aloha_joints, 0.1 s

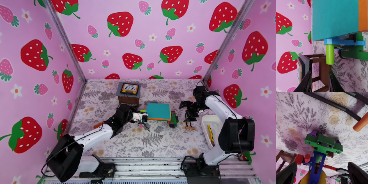R joints 0 92 71 -63 -23 78, 307 -241 120, 11 39 -91, -97 -17 -19, 92. L joints -36 76 37 13 -2 75, 327 69 161, 73 -51 -46, -51 5 -86, 29. Camera -122 61 885, 64 0 -77, -1 -100 -1
[-0.634, 1.318, 0.643, 0.224, -0.028, 1.309, 0.31, -0.006, 1.612, 1.234, -1.105, -0.399, 1.358, 0.99]

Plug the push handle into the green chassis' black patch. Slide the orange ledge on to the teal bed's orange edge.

[-0.546, 1.342, 0.732, -0.005, -0.024, 1.269, 0.31, 0.012, 1.473, 1.112, -1.007, -0.308, 1.164, 1.00]
